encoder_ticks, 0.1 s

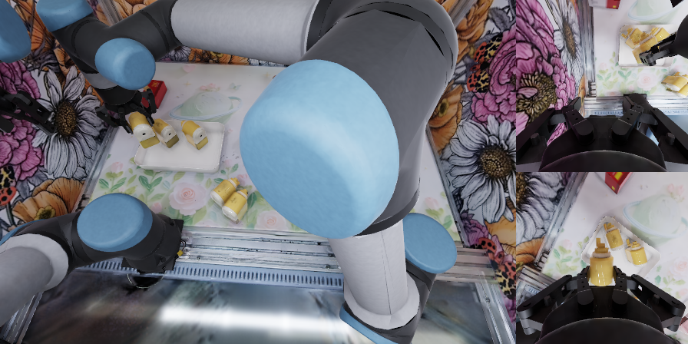R joints -124 -59 75 -106 -90 24, 273 353 181, 0 1 -100, 54 -84 -1, 44. L joints -160 -130 124 -84 -90 20, 160 503 290, 0 0 -100, -1 -100 0, 85. Camera -120 10 689, 47 3 -88, 7 -100 0
641,1381,2900,837,1026,2317,44,225,573,3463,1087,1023,2276,85

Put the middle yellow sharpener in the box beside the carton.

644,1405,2877,838,1025,2305,4,225,573,3463,1087,1023,2276,85
